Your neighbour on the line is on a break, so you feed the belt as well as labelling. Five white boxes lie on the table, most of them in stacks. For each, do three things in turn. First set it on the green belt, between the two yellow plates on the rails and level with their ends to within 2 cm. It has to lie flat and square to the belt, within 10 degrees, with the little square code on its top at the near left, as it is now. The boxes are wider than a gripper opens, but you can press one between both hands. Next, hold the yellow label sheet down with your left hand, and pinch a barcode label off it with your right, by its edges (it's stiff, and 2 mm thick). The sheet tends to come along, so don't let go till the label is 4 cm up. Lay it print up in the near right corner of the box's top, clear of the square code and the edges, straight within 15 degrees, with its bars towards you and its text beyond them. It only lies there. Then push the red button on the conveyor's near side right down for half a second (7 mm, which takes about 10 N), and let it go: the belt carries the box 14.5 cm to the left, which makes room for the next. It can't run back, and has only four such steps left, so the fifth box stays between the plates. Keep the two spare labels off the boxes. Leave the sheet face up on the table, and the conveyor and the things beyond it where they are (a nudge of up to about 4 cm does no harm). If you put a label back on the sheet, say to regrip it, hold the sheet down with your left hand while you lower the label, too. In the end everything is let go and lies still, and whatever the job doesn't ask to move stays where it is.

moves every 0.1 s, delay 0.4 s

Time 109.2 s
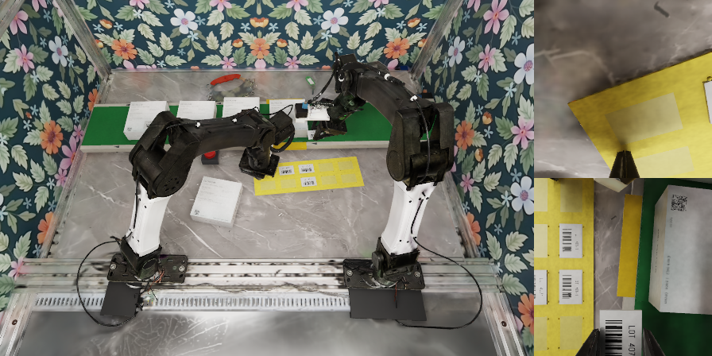C561 R532688388456590502492494599029 L490708363498600503596503473000

R493516511499505496500 L445485521504507498500
R497515507500503497500 L465488516504507497500
R498513508502502497500 L479491513505507497500
R499508507503502498500 L492487509505506497500
R500506505502501498500 L498486507505504497500
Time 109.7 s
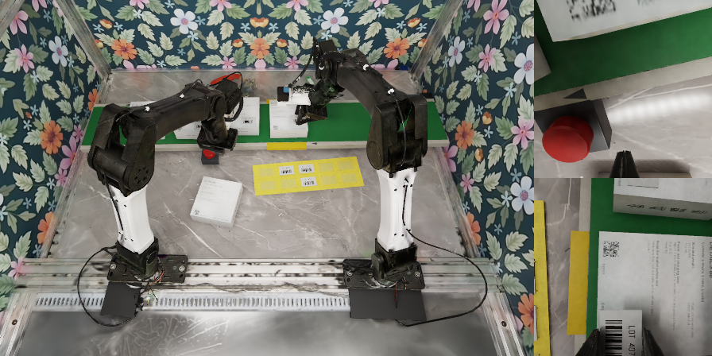C561 R522689400456589505497492600029 L462700377499600506597502477000

R501506502 L499486506505503497500
R501506500500501497500 L499486505505501497500
R501506500500501497500 L499486505505501497500
R501507500500501497500 L499486505504501497500
R501506500 L499487505504500498500
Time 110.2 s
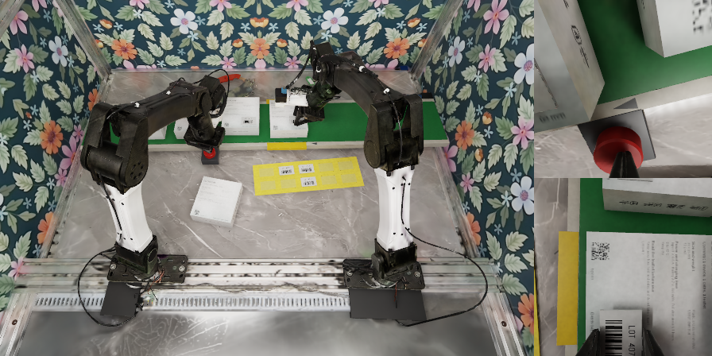C561 R521691402456589507498492600029 L455701380500600505596502473000

R501505500 L500488503503500498500
R502504500 L501490502
R501502500 L501494501
L501498500
hold
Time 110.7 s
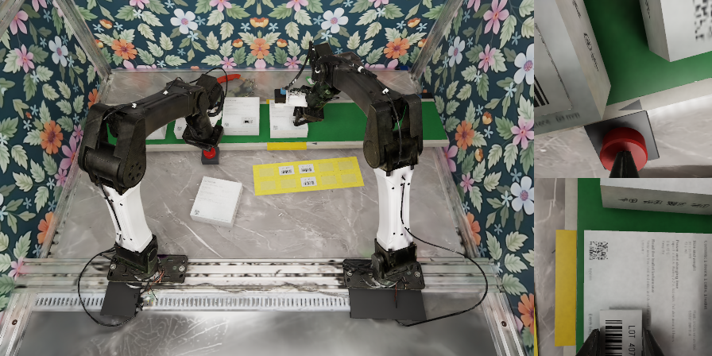C561 R521692402457590507499492600029 L454700381501600508596501472000

hold
R499501499
R499503498
R499502498500500500514
R499500499500500501508
R499497499501500501516
R499497498500500500509
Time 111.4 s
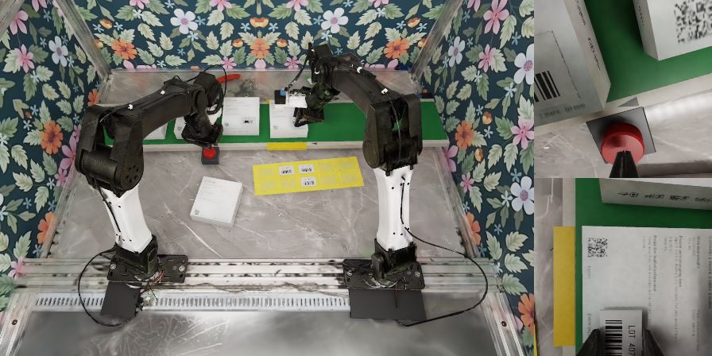C561 R522693402458591507499492600029 L454698381502600510596500472000

R501487498500500500511
R503477496499500500505
R503472496499500500506
R503469498
R503475499
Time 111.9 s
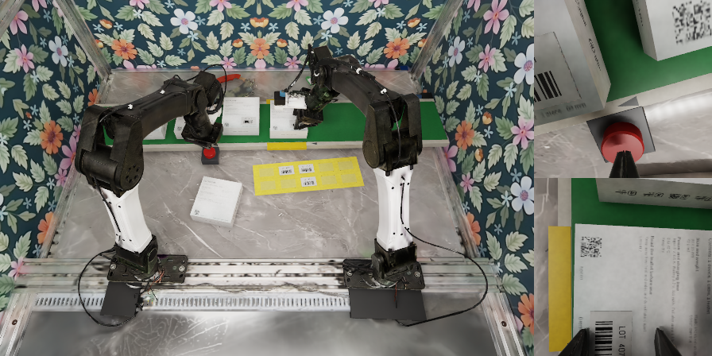C561 R522694402458590508499491600048 L454697381502600510596500472000

R503482499
R502487499
R502487501
R501487503
R501487503503499501500
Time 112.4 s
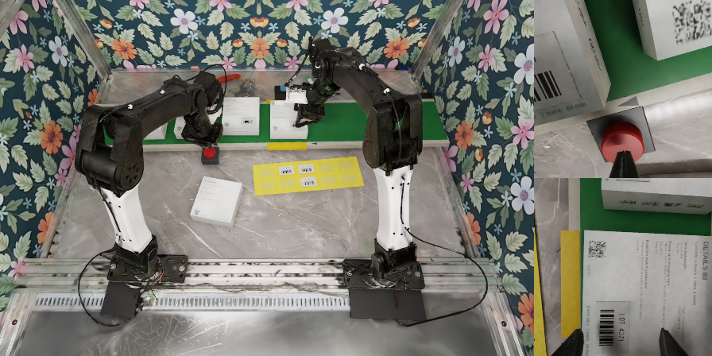C561 R522689402459591506499493600054 L454697381502600510596500472000

R501488503503499501500
R501492501
R500493500
R500494500
R500494501
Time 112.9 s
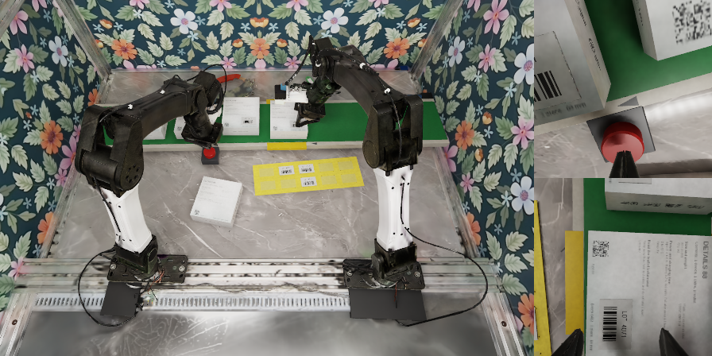C561 R522687401459591506499493600054 L454697381502600510596500472000

R500494501
R500494501
R500496500
R500497500
hold
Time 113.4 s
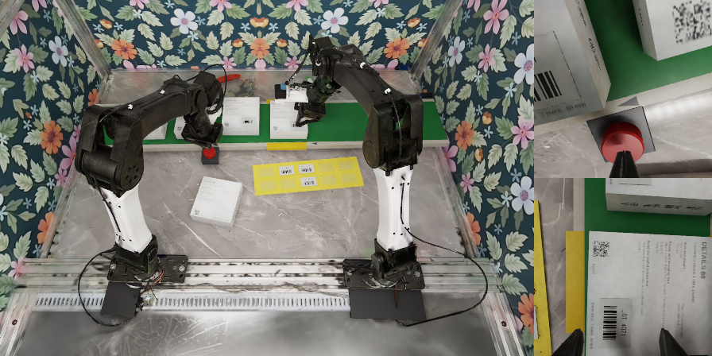C561 R522687401459591506499493600054 L454697381502600510596500472000

hold
hold
R500502500
hold
hold
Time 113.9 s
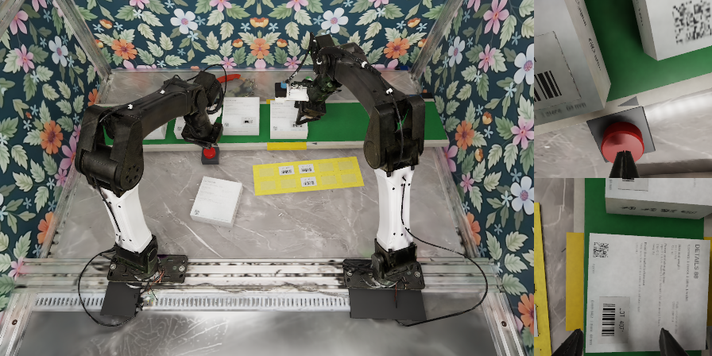C561 R522685401458591507498492600054 L454697381502600510596500472000

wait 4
L500507500
L499514500
L499519499
L498523496498500501500
L497523492496500502500
L496520491495500502500
L495522488494500502500
L494526485493500503500
L493529483491500504500
L492532480489500504500
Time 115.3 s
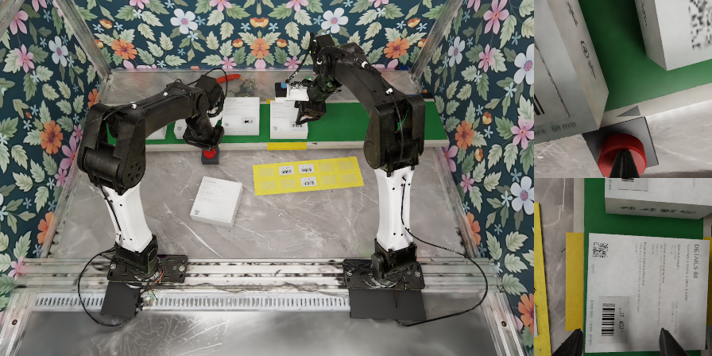C561 R522685401458591507498491600054 L454701382502600509596500472000

L492534477488500504500
L491534474487500505500
L489538471485500505500
L488542469484500506500
L489542469484500506500
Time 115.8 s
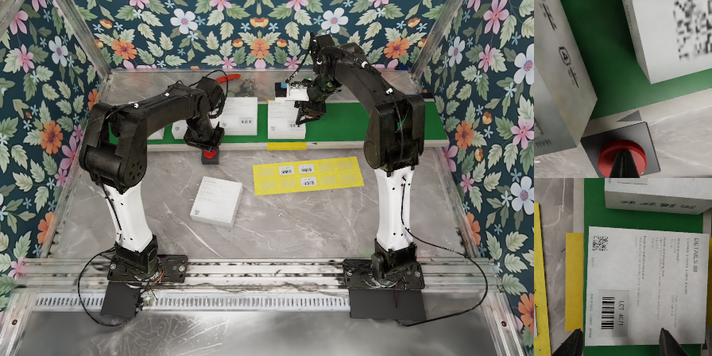C561 R522685401458591507498491600054 L454703382502600509596500472000

L488542469484500506500
L488542469484500506500
L489542469484500506500
L489542469484500506500
L489542469484500506500
